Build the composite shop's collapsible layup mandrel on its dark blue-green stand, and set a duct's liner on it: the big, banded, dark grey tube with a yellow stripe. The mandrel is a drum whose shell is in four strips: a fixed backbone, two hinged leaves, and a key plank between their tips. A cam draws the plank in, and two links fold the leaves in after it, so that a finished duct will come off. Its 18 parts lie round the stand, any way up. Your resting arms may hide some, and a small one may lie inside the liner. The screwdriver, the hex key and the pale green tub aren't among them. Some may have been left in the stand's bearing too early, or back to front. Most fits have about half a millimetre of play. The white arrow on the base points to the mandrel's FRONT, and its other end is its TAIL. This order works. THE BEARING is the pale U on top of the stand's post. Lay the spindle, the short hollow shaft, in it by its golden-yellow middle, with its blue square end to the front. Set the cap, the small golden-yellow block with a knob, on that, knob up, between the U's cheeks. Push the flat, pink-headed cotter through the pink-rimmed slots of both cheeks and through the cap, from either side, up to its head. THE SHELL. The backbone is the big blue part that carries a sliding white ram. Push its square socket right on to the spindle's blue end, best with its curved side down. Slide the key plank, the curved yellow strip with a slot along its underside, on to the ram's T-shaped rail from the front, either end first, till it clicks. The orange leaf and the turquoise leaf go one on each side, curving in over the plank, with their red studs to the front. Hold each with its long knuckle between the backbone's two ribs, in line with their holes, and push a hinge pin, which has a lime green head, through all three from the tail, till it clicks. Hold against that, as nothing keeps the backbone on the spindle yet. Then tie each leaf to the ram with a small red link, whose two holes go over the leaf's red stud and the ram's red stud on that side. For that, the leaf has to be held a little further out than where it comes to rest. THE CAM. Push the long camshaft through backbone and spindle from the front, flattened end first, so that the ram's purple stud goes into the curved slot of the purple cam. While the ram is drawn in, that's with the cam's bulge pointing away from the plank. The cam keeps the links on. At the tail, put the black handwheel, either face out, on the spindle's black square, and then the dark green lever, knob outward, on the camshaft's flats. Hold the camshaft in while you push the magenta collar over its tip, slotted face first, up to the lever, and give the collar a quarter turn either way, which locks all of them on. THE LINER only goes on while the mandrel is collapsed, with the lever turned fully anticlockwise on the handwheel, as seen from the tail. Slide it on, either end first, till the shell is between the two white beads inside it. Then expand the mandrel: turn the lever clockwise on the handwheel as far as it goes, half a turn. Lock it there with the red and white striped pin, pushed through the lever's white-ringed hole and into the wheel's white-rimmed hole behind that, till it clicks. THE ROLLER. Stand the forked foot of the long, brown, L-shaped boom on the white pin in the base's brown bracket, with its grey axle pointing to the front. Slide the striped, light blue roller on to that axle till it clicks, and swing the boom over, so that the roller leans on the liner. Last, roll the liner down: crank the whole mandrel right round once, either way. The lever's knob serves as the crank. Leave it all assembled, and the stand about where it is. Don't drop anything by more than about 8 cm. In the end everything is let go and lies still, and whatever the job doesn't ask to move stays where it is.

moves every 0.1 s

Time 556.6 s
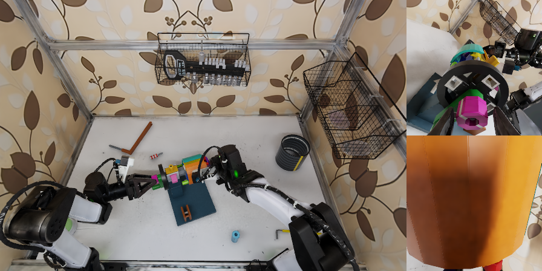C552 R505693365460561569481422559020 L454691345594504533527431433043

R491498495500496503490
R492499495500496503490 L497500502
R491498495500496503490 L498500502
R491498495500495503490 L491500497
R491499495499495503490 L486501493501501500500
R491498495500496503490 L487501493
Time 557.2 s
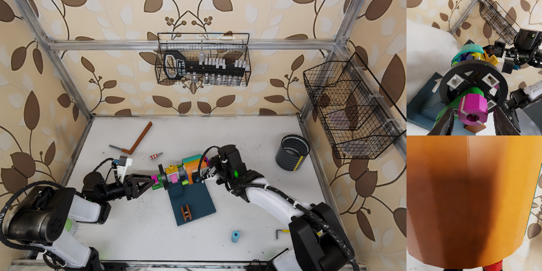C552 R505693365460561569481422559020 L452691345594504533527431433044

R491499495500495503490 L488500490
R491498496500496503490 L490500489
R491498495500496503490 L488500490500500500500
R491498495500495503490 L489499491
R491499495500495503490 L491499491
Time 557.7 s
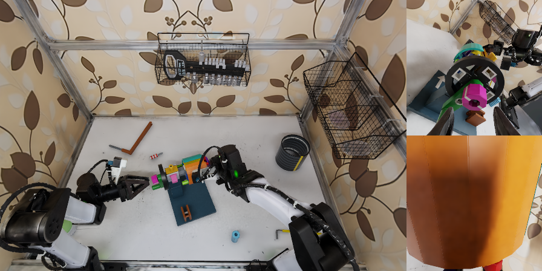C552 R505693365460561569481422559020 L447691344594503533526432432044

R491498495500496503490 L491499492
R491498495499495503490 L491500492500499500500
R491498495500495503490 L493500493
R491498495500496503490 L496500493
R491498495500496503490 L498500494
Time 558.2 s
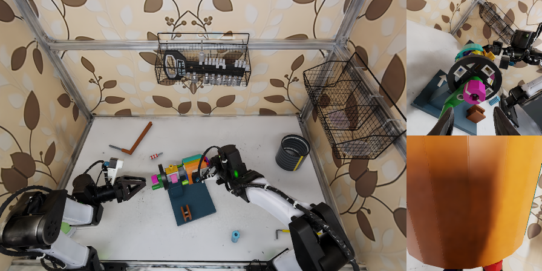C552 R505693365460561569481422559020 L445691343594503534527432432044

R491499495499495503490 L499500495
R491498495500495503490 L499500495
R491498495500496503490 L499500495
R491498495500495503490 L499500496
R492499495499495503490 L499500498
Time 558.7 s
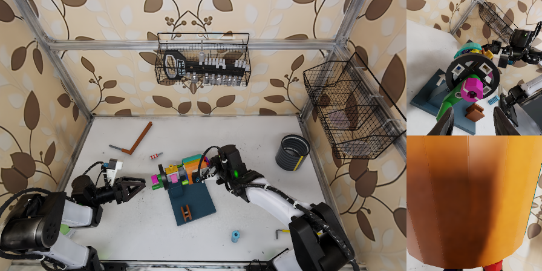C552 R505693365460561569481422559020 L444690342594503534527432432044

R491498495500496503490
R491498495500495503490
R491498495500495503490
R491499495499495503490
R491498495500495503490
R491498495500496503490
R494499497500497502490
R497500498499499501490
R498500500
R500500501500500500490
R500500500500500500515
R500501500500500500515
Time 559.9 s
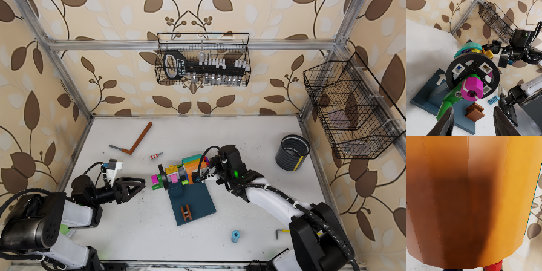C552 R505693365460561569481421559026 L444691342594503534527432432044

R499500500500500500513
R501502500
R501502500
R501502500
R504500493498500499500
R508498486496500499500
R512493478495500500500
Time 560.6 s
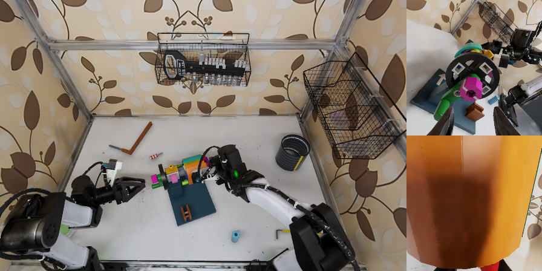C552 R505692364460562568481422560033 L444691342594503534527432432044

R516487473494501501500
R518486475491504504500
R520490479488506506500
R521498489484510507500
R526501500481515506500
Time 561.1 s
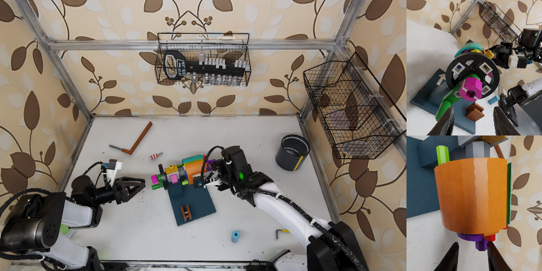C552 R505688354451566557486429570033 L444691342594503534527432432044

R527503505480517507500
R531508508479519506500
R535514507478521505500
R536516506477521504500
R537515505478522504500
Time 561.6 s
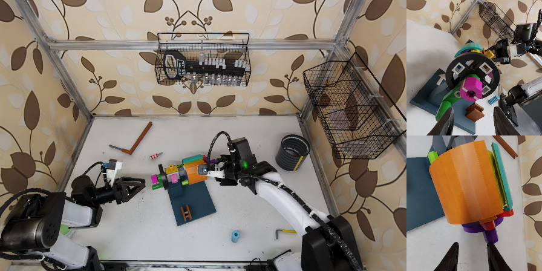C552 R508689355449573545505450587033 L444691342594503534527432432044

R537515505478522504500
R538516504479523504500
R538516503479523503500
R539516502479523503500
R540516502480524503500
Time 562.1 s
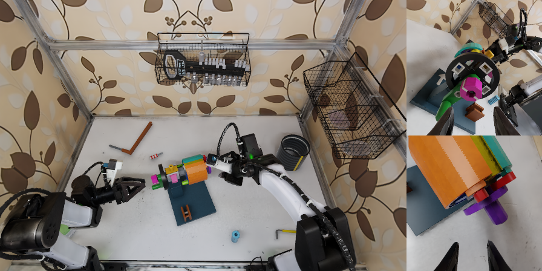C552 R515693355449579535527476593033 L444691342594503534527432432044

R540515502480524502500
R540515501481525502500
R540514501481525502500
R540514501482526501500
R534511501486521499500
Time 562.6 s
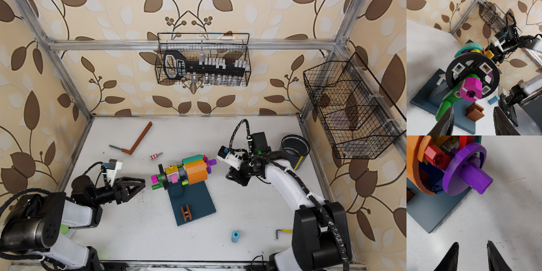C552 R522697354449581528550501587033 L444691342594503534527432432044

R532510502488520498500
R532508502490519497500
R534508503490519497500
R532508503492516496500
R530507503493514495500
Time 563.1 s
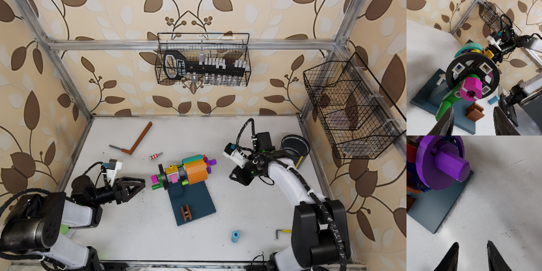C552 R525699354450582526561513578033 L444691342594503534527432432044

R530507503494514495500
R531507504494515495500
R533507505494516495500
R530507504495513494500
R527506503496510494500
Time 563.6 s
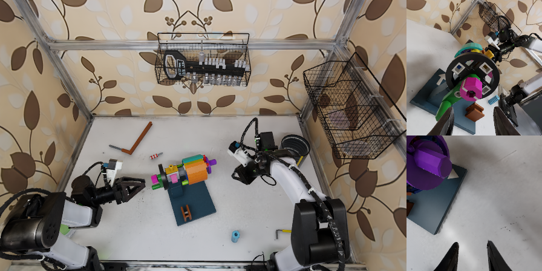C552 R528699355450583527568518571033 L444691342594503534527432432044

R525505502497508493500
R525505502498507493500
R525505502498507493500
R525505502498507493500
R521505501499505493500
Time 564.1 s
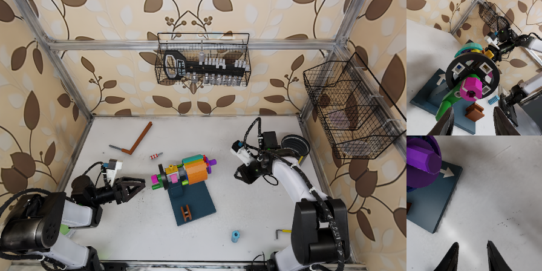C552 R531699356453584527572519567033 L444691342594503534527432432044

R515504501500503494500
R509503500500501495500
R505502500500501497500
R503501500
hold
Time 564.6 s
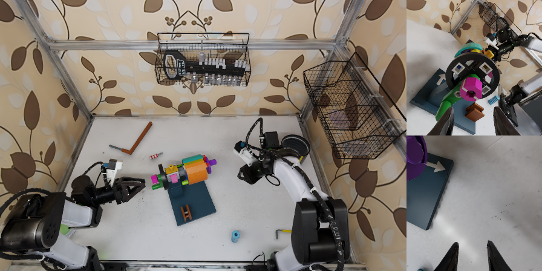C552 R534701355457586527574516565033 L444691342594503534527432432044

hold
R505500502498507501500
R510500504494515502500
R515500507492522503500
R518499510491526503500
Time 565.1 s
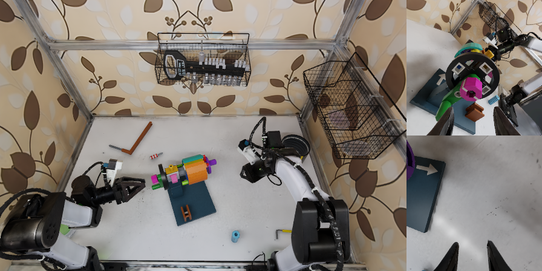C552 R537700357460587529581518555033 L444691342594503534527432432044

R518499511491528502500
R519500512491529502500
R519499512492530501496
R521499513493531500500
R522498514494531499500
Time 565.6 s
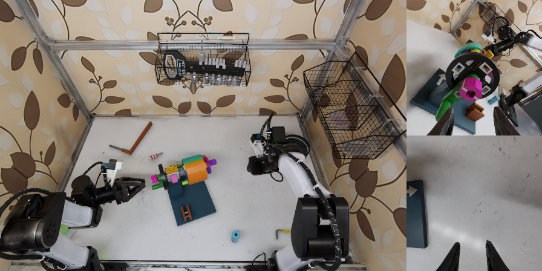C552 R544699362471590534595522524030 L444691342594503534527432432044

R523498515495532498500
R525498515496532497500
R527498515497532497500
R528498514498532496500
R529498514498532496500
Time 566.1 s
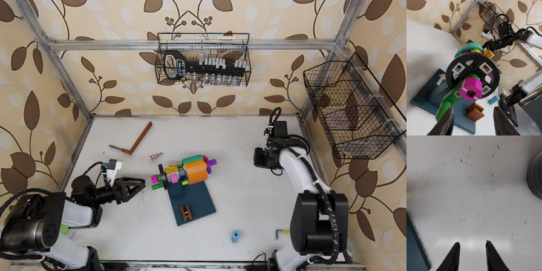C552 R553697367488592538598518489030 L444691342594503534527432432044

R529498514499532495500
R530498513500531495500
R531499512501531494500
R533499510501531493500
R534498510502531493500
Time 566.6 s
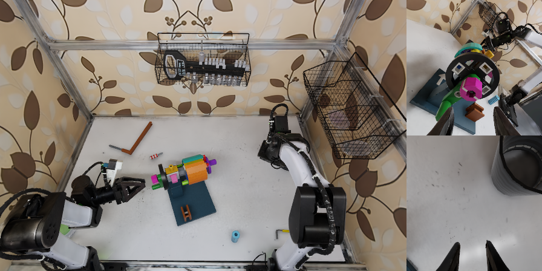C552 R563696372507592539590511457030 L444691342594503534527432432044

R534498509502530492500
R535498508503530491500
R536498506503530491500
R537499504504530490500
R538498503504530489500
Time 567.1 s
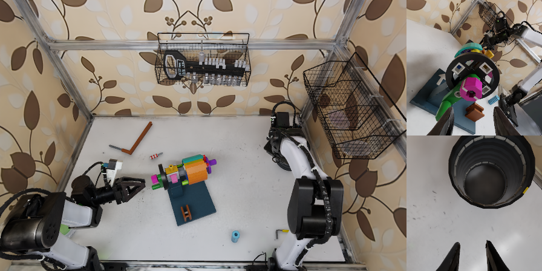C552 R574696375528589535572505431030 L444691342594503534527432432044

R539498502504530488500
R538498501505529488500
R529498500504522490500
R527499498503520490500
R525498499503518491500
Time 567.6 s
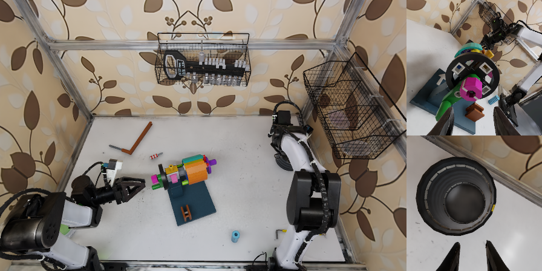C552 R584696376546584528552501414030 L444691342594503534527432432044

R524499499503517491500
R520499498502513492500
R517499497502511493500
R515499498502510493500
R515500499502510493500
